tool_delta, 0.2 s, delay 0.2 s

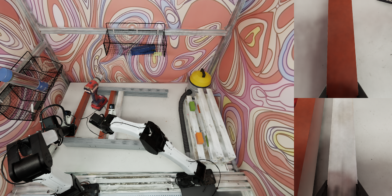R -198 824 488, 4 71 70, 100 -2 -3, 35. L -463 837 439, 3 76 65, 100 0 -4, 30. Camera 872, 1 77 63, 100 -1 0

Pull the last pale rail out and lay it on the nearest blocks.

R499538502497491499465 L484499502501493498470
